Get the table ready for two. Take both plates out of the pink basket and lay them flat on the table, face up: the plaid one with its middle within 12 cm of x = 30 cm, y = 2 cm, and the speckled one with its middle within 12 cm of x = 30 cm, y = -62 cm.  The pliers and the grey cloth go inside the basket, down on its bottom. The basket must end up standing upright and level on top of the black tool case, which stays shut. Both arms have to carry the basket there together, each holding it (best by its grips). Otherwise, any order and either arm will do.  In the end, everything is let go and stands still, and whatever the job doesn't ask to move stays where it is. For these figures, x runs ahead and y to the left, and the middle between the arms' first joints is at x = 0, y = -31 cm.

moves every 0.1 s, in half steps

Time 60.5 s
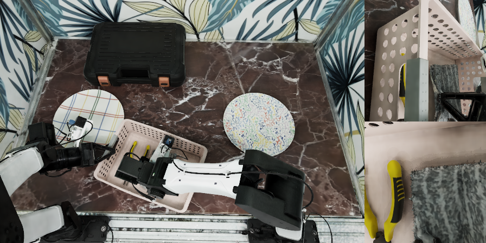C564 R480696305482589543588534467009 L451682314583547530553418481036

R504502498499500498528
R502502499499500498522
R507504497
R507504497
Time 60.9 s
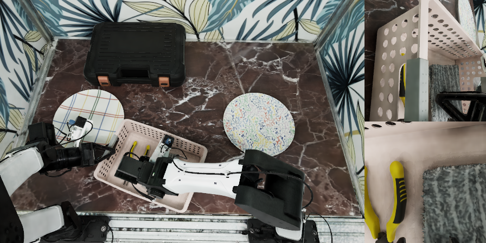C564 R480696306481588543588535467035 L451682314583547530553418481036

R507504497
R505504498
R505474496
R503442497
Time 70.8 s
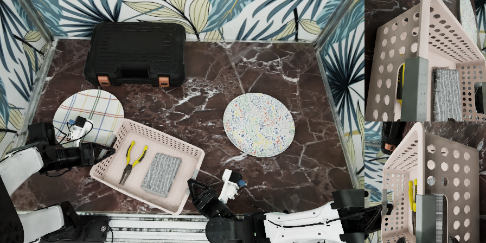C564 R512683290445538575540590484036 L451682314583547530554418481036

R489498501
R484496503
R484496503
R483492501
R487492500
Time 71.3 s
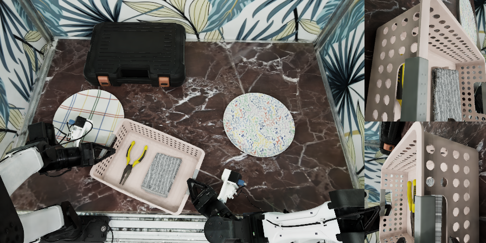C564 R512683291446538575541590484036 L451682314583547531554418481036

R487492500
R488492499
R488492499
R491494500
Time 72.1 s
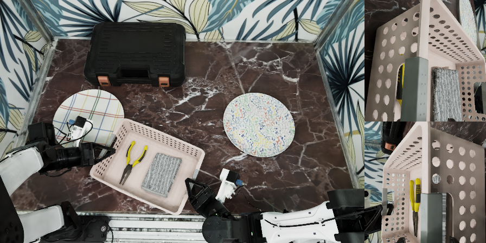C564 R510682291445538575541590484036 L451682314583547531554418481036

hold
R497498499500500500464 L500500500501500502464
R497498499500500500464 L500500500501500502464
R497496499498500501484 L502498499500500500485
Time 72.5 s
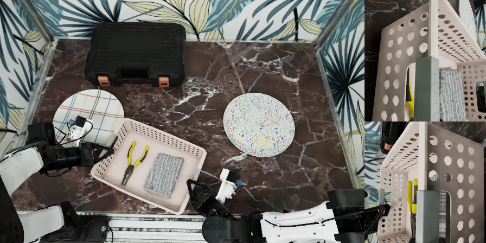C564 R511683291446538575541590484017 L451682314583547531554418480017

R498498501500500500484 L500500500498500501485
R497496499500500500484 L500500500498500501484
R497474499 L500478500
R497450499 L500454500
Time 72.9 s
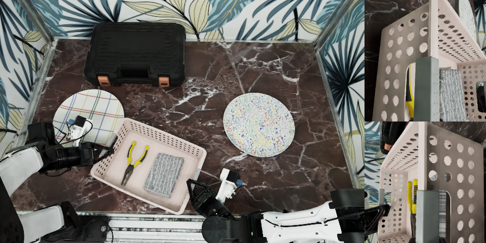C564 R511681291446538575541590484017 L451681314583547531554418481017

R498436510 L498438505
R497434517 L498436510
R495444528500498500490 L497446521496498500490
R492450536500494500490 L494452529
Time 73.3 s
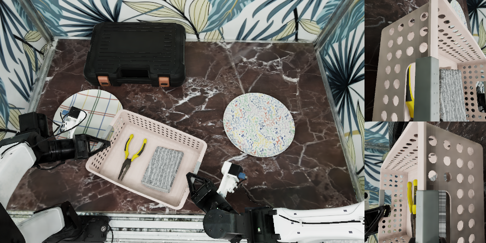C564 R510671294446538575540590484017 L450671317583547531554418480017

R490456551500492500490 L492460541496494502490
R490462560499490498490 L490466551498494501490
R488468565501488497490 L489472558496494500490
R485470568501488497490 L489476562496494500490
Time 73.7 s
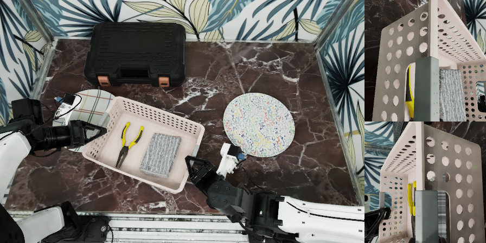C564 R509666303445538574540590483017 L448665323581547534555418483017

R486472570501488497490 L489474567
R485472573504488498490 L489474567498494501490
R485472573504486498490 L490472569500494500490
R485470573504486498490 L489472567500494500490
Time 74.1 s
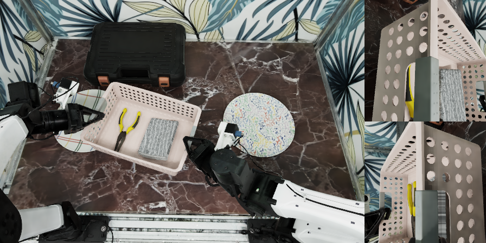C564 R508661317442539571540590483017 L446661335580548536555418486017

R485472568504488498490 L490474564
R485474559504488498490 L492476559500496500490
R488480545504490498490 L496482548
R490486527504490498490 L499488531
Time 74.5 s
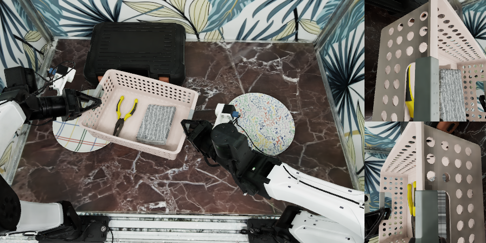C564 R506657327440539569541590484017 L444657343579548538556418488017

R492488521504492498490 L499490527502498499490
R491488519504492498490 L498490525
R490488522504492498490 L497490528
R489488520506494499490 L498488529
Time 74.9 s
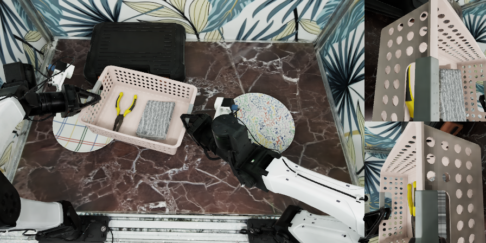C564 R506656331439540568541590484017 L444656346579548539555418489017

R490490518506494499490 L499490527503500501490
R492490517504494500490 L500490524
R493490519504494500490 L500490524
R492490517504494498490 L500490524
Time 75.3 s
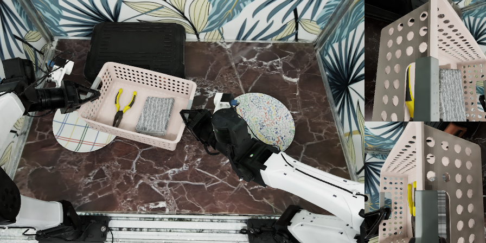C564 R506655333438540568541590485017 L443655348578548540556418489017

R493492510504494498490 L502492519
R494494505504494498490 L501496513
R494496501504494498490 L502498510
R494498501504496498490 L502498510
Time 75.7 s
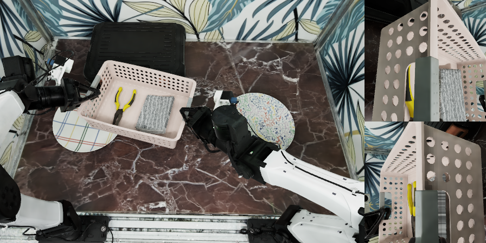C564 R506654334438540568541590485017 L443654349578548540556418490017

R494498501506496499490 L502498510
R494498501506496499490 L502498508
R496498500504496500490 L501498506
R496498500504496498490 L500498504
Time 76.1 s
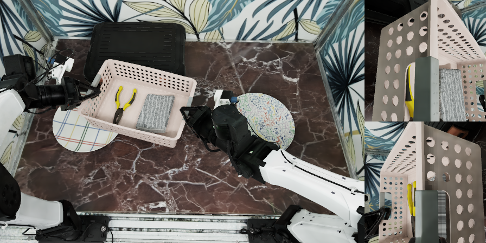C564 R506654335438540568541590485017 L443654350578548540556418489017

R497498499504496498490
R497498497
R497498497
R497498497
R497498497
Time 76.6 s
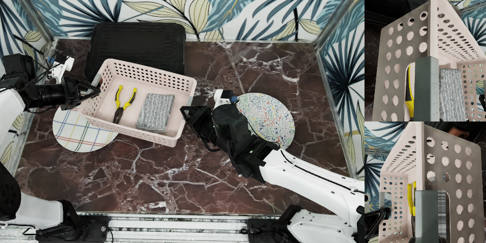C564 R506654335438539568541590486017 L443654350579548540556418488017

R493490523502494499490 L495492522500496500490
R489480549502492499490 L491482544500494500490
R486474570502490499490 L486476561500492500490
R485472573500488500490 L486474566498492501490
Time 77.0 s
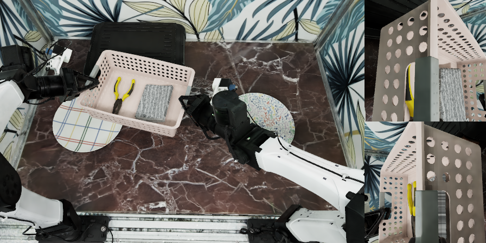C564 R505651344437538568542590489017 L442651358578547542556418488017

R487478572497490499490 L487480563496490502490
R486482570496490500490 L487486563496490500490
R486488570496490500490 L486492561494490501490
R487492572496490500490 L486496566494490501490
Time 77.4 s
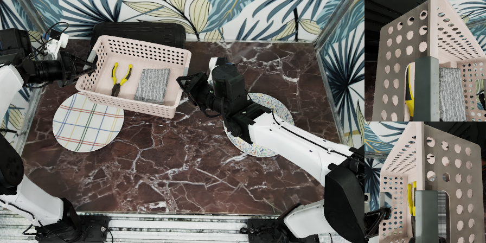C564 R503648358434538565542590491017 L440648369576546545556418490017

R486496575496490500490 L486498566496490502490
R486498575496490500490 L486500566496490502490
R485502573496490500490 L486504566496488502490
R486502575496490500490 L487504568496490502490
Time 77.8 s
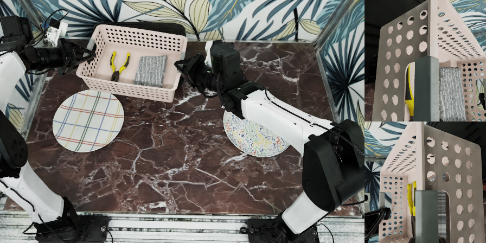C564 R501648372432538562543590492017 L437648380575547547556418493017

R486504575496490500490 L487506568496490502490
R486504575496490502490 L488506569496490502490
R486508575496490502490 L487510568496488502490
R485510573496490502490 L487512568496488502490
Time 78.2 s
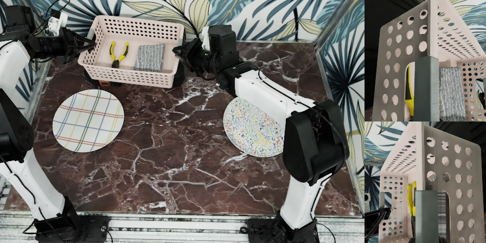C564 R499649385429538559543590494017 L435648391573547550556418495017

R485512573496490500490 L485514568498488501490
R485514573496492500490 L486516570498490501490
R485516573496492500490 L486518570498490501490
R487518572495492502490 L488520569498488501490
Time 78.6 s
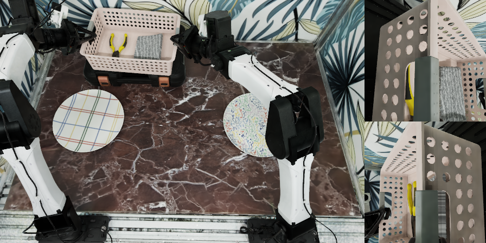C564 R497651399427538557544590496017 L433651402571546553556417497017

R486524566495492502490 L488524560496488502490
R488528556494492501490 L489528553496490502490
R492520535494494501490 L492520539496492502490
R493524523494496501490 L494524529496492502490
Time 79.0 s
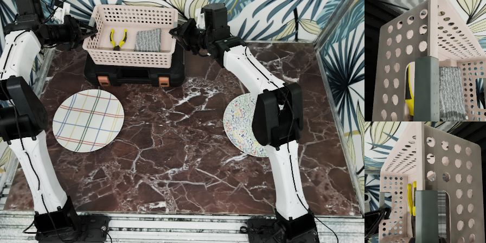C564 R496655409425538554544590497017 L432654410570547555556417499017

R492526517494496501490 L495526522496492502490
R491522515495496502490 L492522521499492503490
R492526512 L493524519499494503490
R494524505 L494524516
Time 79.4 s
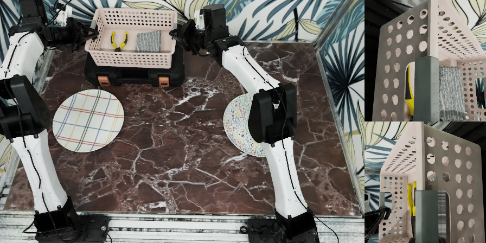C564 R496659412425539553544590496017 L432659412569548555556417501017

R495520504 L496518515
R493516503 L495516513503494503490
R493516503 L492514512503494503490
R492520502 L492518512503494503490
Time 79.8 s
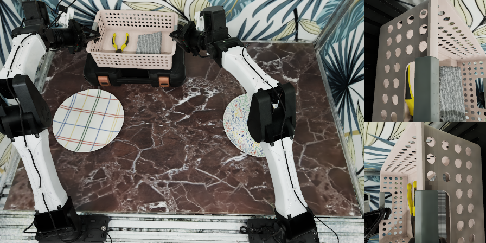C564 R496661412425540552544590495017 L432661412569548554556417501017

R491524500 L493522510503494503490
R493524499 L493522508502494504490
R492520497 L493520508502494504490
R492512497 L493510508502496504490
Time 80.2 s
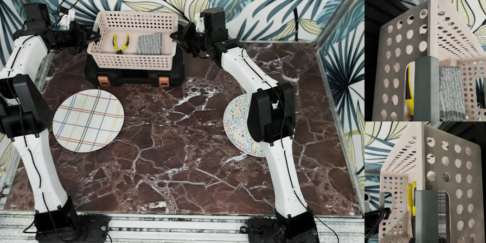C564 R496663412425540553544590496017 L432663413569547555556417501017

R490512498 L493510508502496504490
R491512495 L492510506502494504490
R489512496 L492510506502494504490
R491512495 L492510506
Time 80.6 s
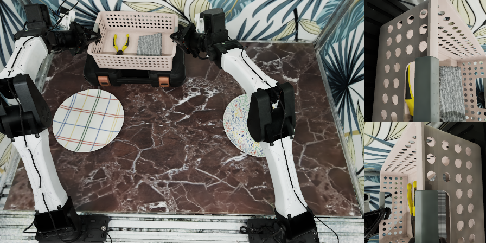C564 R496664413425539553544590497017 L432664413569547555556417500017

R491506495 L492504506
R491506495 L493504503
R493504494 L493504503
R493504494495498502490 L493504503
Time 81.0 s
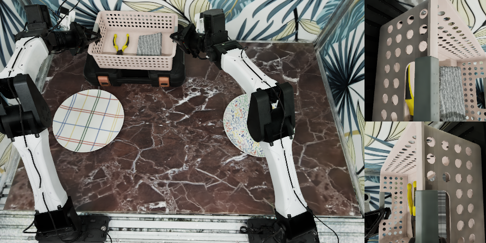C564 R496664413425539553544590498017 L432664413569546555556417499017

R492504493495498502490 L494502501
R493504494495500502490 L494500501
R495504494495500502490 L494500501
R495502494495500502490 L494500501
R495504494 L494500501
R495504494 L494500501
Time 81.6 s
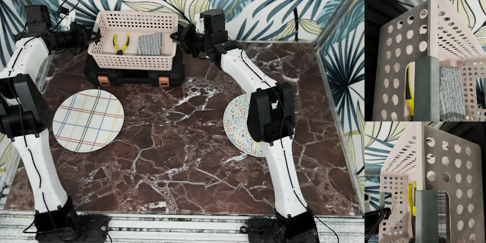C564 R496664413425538553544590497017 L432664413569546556556417499017

R495504494 L496500500
R495504494 L496500500
R495504494 L496500500
R495504494 L496500500
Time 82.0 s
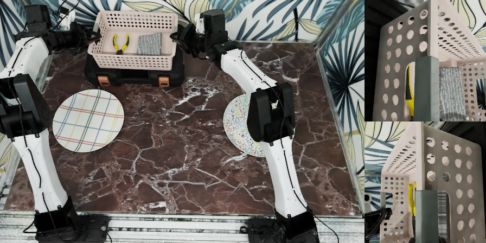C564 R496664413424538553543590497017 L432664413569547556556417500017

R497504493 L496502500
R498504495 L496502500
R498504495
R498504495497498499522 L497502499498500501515
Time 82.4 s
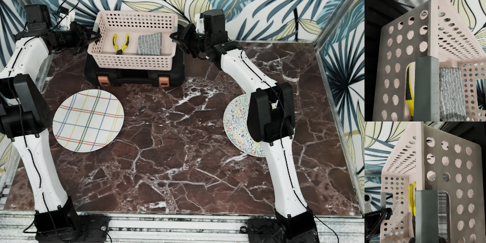C564 R496664413424538554543590497017 L432664414568547556557418500017

R498504495497498499522 L497502499498500501515
R498504496497498499519 L499500498499500498513
R523500516502508495500 L504500494501506497500
R537502527504512494500 L512498492502510495500
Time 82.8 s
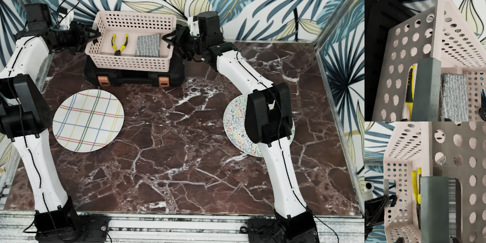C564 R491664409420537547541591497037 L431664414564550558559419505030

R536502525504512494500 L512498492502512495500
R548496518504510494500 L499492487502510495500
R561492509502510495500 L484484483502510495500
R572484498502508495500 L470478483504508494500
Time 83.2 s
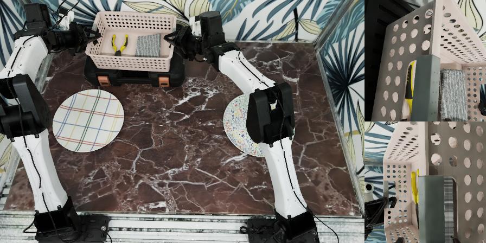C564 R492664409421538547541591496037 L431664413566550556558419504031

R577478491503508497500 L459472483505506496500
R570460481505506498500 L460462479505504498500
R557428472511504499500 L467452476507504497500
R543432483511504499500 L477460480506504499500
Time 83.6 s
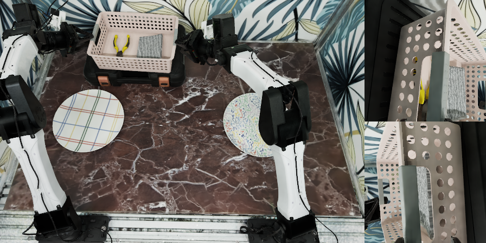C564 R502664404423542547543590491038 L425662410567550555557418505031

R539414480515504500500 L482442471508504498500
R536402473516502501500 L489426461509504500500
R526416475516500501500 L495420460511506499500
R517424490517500503500 L498428466510506498500
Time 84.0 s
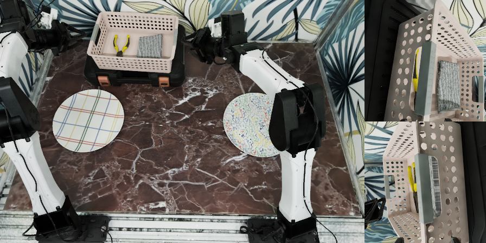C564 R507657400424543549544589490038 L422655405566551556558419505031

R510442502517500503500 L497450475509506496500
R506462504514500502500 L497472479505504496500
R506464504514500502500 L498478481503504497500
R506464504514500502500 L498472481505504498500
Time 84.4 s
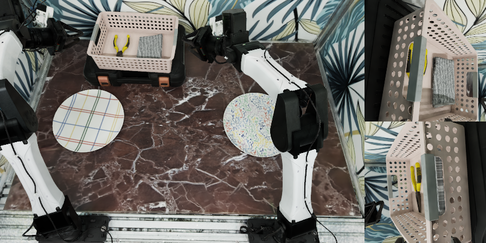C564 R508656399424543549544589490038 L421653403566550555558418505031

R505460506514500502500 L498464481507504497500
R503458507514500502500 L499460483510504498500
R502466505511500504500 L500466487508504498500
R500480504507500501500 L502474490507504497500
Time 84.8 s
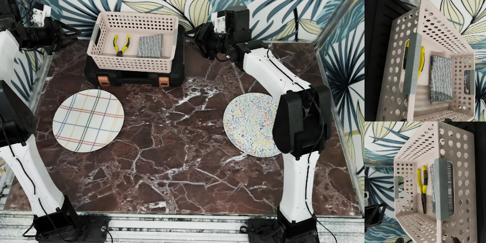C564 R509651400424539551543590495038 L421650401566550556558419505031

R499492503 L502480495507504497500
L502480495507504497500
L502480495507504497500
L502480495507504497500
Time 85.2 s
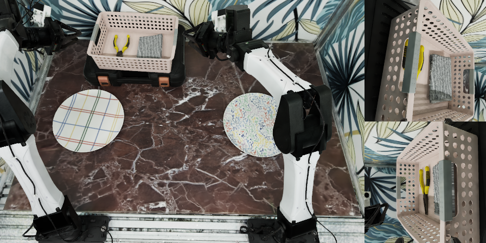C564 R509650400423539552543590496038 L421650401567550555557418505031

L501482497507504497500
L499484498506502499500
L500488500
L499494503
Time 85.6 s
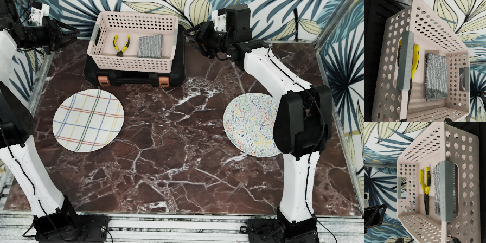C564 R509650400423538552543590497038 L421648400568548556557418502031

R500506500 L500498504
R500508500
R499508498
R500506500
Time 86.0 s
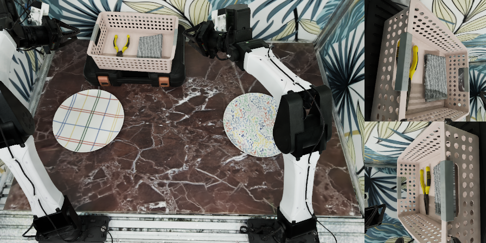C564 R509650400424539552543590496038 L421647401568548556557418501031

R500506500
R500506500
R500504500
R500504500
R501504502
R501504502
R500504500
R500504500
R500504500
R500504500 L500504500
R500504500 L500506500
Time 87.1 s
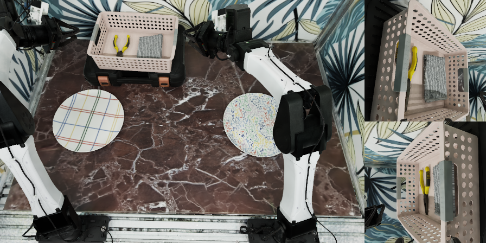C564 R509650400424539552543590496038 L421647401568547556557418501031

L500506500
R500504500 L500506500
L500506500
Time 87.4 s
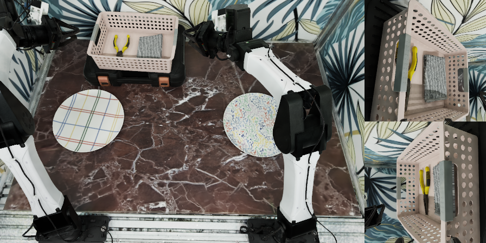C564 R509650400424539552543590496038 L421647401568547556557418501031

done
